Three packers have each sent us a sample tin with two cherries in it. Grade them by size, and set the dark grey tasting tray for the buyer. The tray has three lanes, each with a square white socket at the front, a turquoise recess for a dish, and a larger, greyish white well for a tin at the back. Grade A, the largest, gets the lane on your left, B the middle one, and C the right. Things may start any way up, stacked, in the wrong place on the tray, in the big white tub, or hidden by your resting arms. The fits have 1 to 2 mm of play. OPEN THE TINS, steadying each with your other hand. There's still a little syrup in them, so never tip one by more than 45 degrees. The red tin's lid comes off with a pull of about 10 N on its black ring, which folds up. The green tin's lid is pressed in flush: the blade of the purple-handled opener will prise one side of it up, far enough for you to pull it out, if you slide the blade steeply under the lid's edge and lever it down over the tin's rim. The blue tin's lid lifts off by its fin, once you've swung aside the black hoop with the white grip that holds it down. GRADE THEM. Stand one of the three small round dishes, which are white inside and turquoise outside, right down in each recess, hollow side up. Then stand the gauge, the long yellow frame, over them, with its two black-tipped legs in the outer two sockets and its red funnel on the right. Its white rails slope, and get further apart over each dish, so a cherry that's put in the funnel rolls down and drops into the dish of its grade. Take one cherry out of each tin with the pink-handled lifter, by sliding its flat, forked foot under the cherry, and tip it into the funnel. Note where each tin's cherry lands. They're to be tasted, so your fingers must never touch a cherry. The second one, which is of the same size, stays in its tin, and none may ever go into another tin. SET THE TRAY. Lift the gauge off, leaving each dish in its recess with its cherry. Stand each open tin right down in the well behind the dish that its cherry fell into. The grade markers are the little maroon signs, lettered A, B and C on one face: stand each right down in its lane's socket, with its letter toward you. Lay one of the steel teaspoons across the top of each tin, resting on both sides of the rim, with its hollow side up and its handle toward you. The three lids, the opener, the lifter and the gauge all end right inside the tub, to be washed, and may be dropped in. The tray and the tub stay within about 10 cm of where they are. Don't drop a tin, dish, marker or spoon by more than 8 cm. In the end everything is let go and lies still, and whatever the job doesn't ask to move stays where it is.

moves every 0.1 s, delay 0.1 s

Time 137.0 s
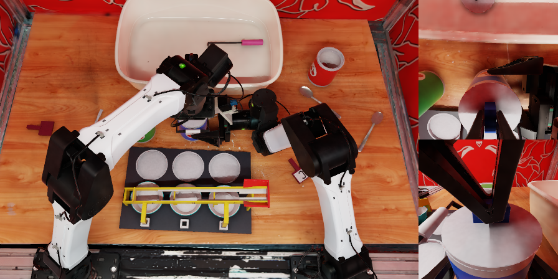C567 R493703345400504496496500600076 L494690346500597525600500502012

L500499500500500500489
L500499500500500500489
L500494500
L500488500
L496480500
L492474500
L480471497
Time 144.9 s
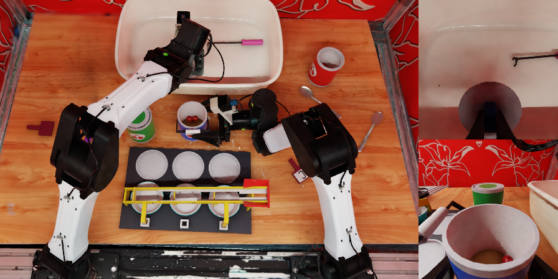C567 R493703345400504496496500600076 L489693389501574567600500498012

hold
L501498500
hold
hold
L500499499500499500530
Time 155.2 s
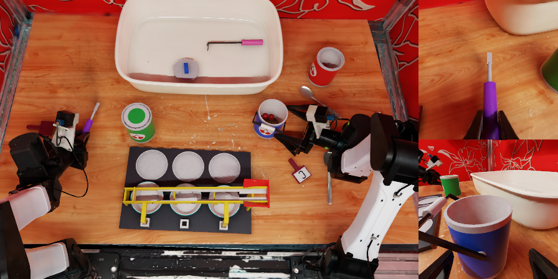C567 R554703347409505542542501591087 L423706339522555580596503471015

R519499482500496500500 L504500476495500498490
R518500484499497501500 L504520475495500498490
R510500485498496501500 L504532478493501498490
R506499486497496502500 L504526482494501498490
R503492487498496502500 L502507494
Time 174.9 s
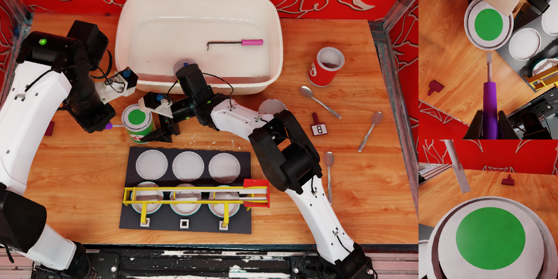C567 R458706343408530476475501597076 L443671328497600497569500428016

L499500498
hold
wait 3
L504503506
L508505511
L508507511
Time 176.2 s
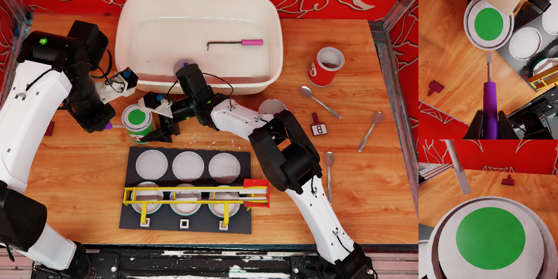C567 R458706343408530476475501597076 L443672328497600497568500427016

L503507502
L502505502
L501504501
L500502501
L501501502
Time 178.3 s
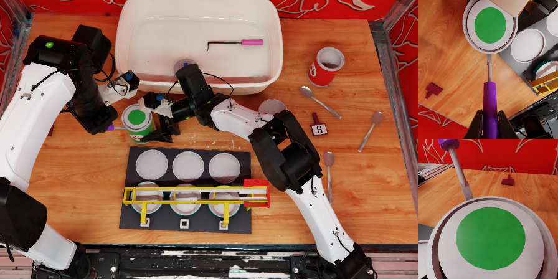C567 R458706343408530476475501597076 L443675328496600497569500428016

L506503506
L505502506
L504500505
L503499505
L503499505
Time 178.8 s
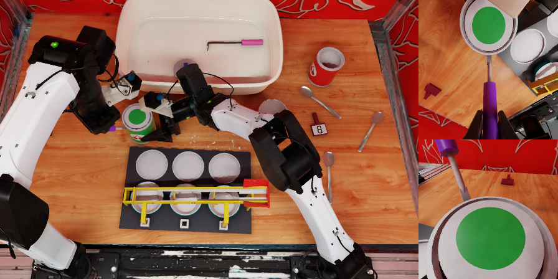C567 R458706343408530476475501597076 L444676329496600496569500428016

L503499505
L503499504
L502499504
L502499503
L502499503
L502499503
L502499503
L502499503
L502499503
L502499503
L502499503
L502499503
L502499503
L499501501505500495490
L497504499510500490490
L496507497514500487490
L496505497517501485490
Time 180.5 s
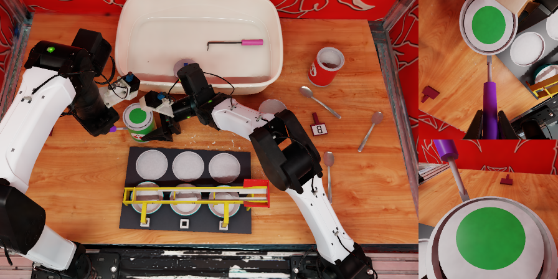C567 R458706344408530476475501597076 L443678328501600499570499429016

L496505498517502486490
L496505499517503486490
L498506500517503485490
L498506501518503485490
L499506502518503485490
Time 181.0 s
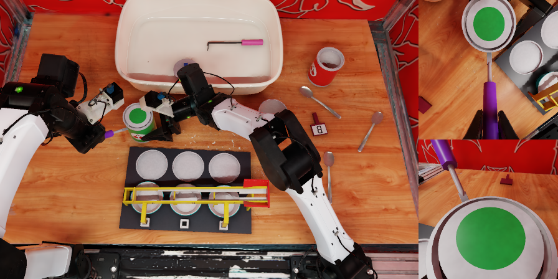C567 R458706344408530476475501597076 L440682325519597517571498430016

L500506503519503485490
L501506504519503485490
L502506505520503485490
L502506506520504486490
L502506507520504486490
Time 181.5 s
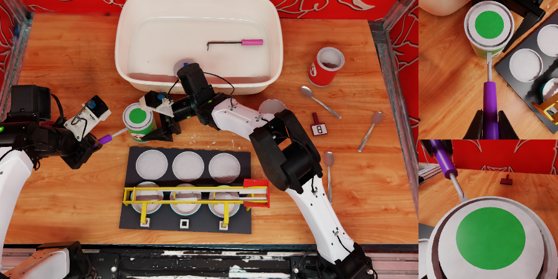C567 R458706344408530476475501597076 L438686323534589531572497431016

L503505507521504486490
L503505507521503485490
R499500498 L504504507521503485490
R499500497 L505503508521504485490
R499500497 L505502508522504486490
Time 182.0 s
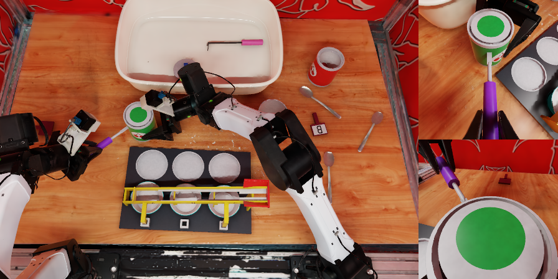C567 R459706345408531477476501597076 L437692322548574546572496431016

R498500495 L505502507522504486490
R497500494 L506501507522503486490
R497500494 L506500507522503486490
R497500494 L506498508521504486490
R497500493 L506497508520504486490
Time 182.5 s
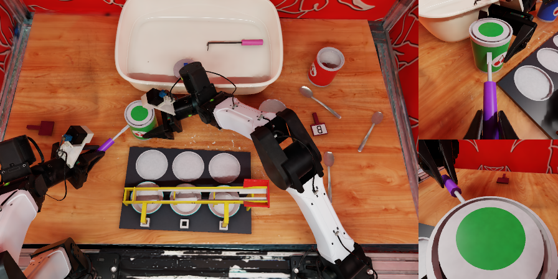C567 R459706346407531478478501597076 L438698323559555559572497431016

R497500493 L506493507518503489490
R496500492500497500490 L505489506516503492490
R495500491500497500490 L505485505512503495490
R495500491499497500490 L504484504510503497490
R495500489500496500490 L501486497505503499490
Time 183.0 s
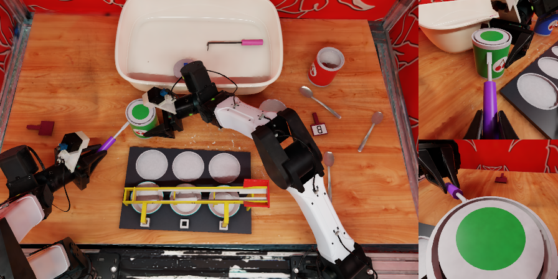C567 R460706347407531480479501598076 L438701325565538566572498431016

R494500489500496500490 L499489491501503500490
R494500488499496500490 L496491486497503502490
R497500493 L493498483492501503490
R505500508 L492508477484499503490
R510500515499504500490 L495512474480498504490
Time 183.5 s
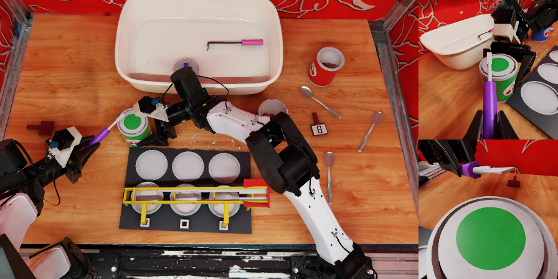C567 R455706340409531473472500596076 L436691326566532567568510428016

R509500514500503500490 L498506475477497506490
R507500512 L499501476474496510490
R506500511 L498498476471496512490
R504500510501503500490 L499498474468495514490
R501500508501503500490 L499511472470495509490
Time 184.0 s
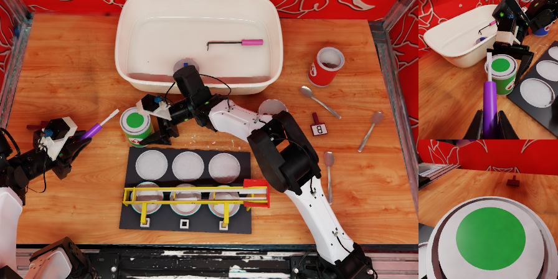C567 R457706341409530473472502596076 L434681326561546564567513427016

R499500506 L500522471474495506490
R499500504 L499530471477495502490
R499500504 L499527475481496502490
R499500504 L499523478484496502490
R499500503 L499521480485497501490
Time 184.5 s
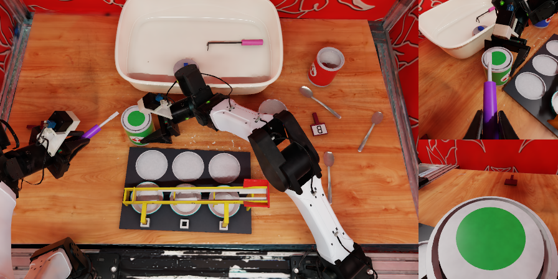C567 R457706342408530474473502596076 L434680324557557559568508427016

L500518481487497501490
L501515484489498500490
L502511487492499499490
L503508490494499498490
L503505493496500498490
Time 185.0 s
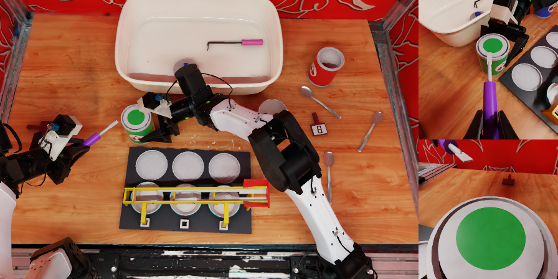C567 R457706343408531475475501597076 L433684320554564555569503428016

L502503496
hold
hold
hold
hold
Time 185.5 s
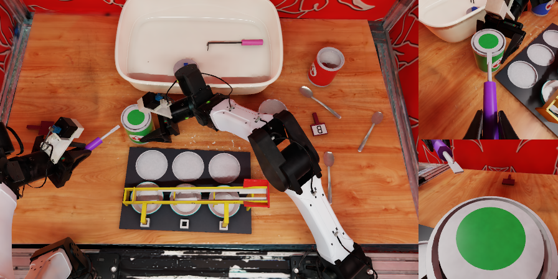C567 R457706343408531475475501597076 L434685319555565553569500428016

L493488496495500505490
L485476491490500511490
L480462493485500516490
L479458495482500519490
L489466497477499519490
L498473498474499520490
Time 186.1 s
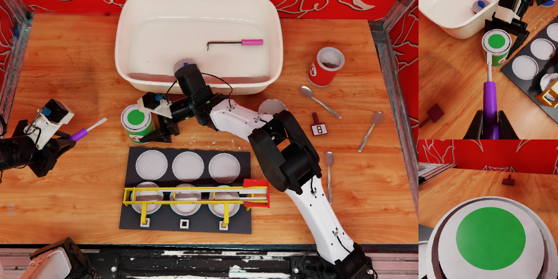C567 R457706343408531475475501597076 L428672320544577546569504427016

L507481503473497520490
L510485507474494521490
L514496507475492521490
L512503506478491520490
L505506502484491517490
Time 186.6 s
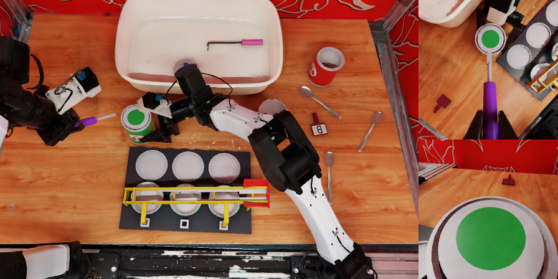C567 R457706343408531475475501597076 L436664325525595520564500423015

L501507500487491515490
L501505500490493513490
L503504502492495512490
L502503503494496509490
L499503502495496509490
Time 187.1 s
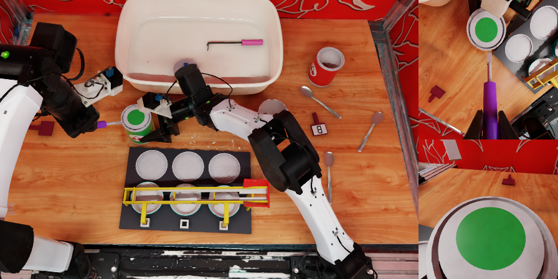C567 R457706343408531475475501597076 L440667326510599506566498425016

L499503502496496508490
L500504502496497508490
L501505502495497508490
L500505503495497508490
L499502503497497507490
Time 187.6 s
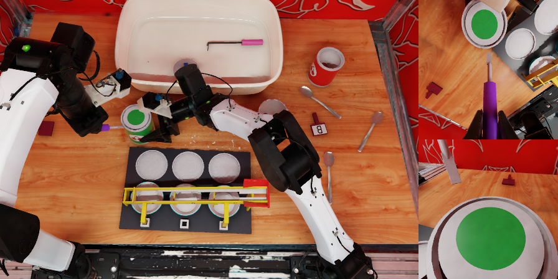C567 R457706343408531475475501597076 L442670326503600499568498426016

L498499502499498505490
L497497502500498504490
L497496502500498503490
L498496502501498503490
L498496502501498503490
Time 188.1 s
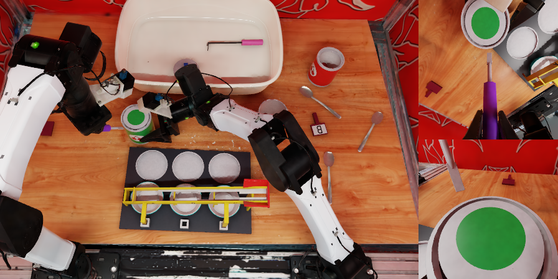C567 R457706343408531475474501597076 L442671326500600498568498427016

L498498502
hold
hold
hold
hold
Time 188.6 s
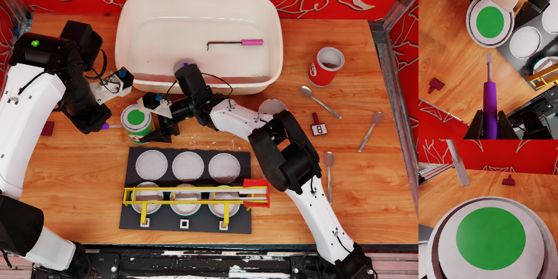C567 R457706343408531475474501597076 L441670327497600498569501428016

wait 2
L506502504
L510505508
L509507508
L505508506
L502506504
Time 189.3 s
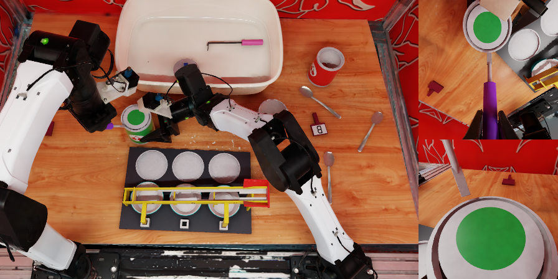C567 R457706343408531475474501597076 L443671328497600497569500427016

L501506502
L500507501
L499507499
L498506497
L497505496
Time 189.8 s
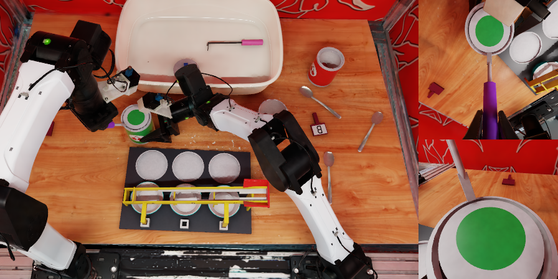C567 R457706343408531475474501597076 L444672329497600498569500428016

L496504495
L496503495
L496502495
L497500495
L498500495
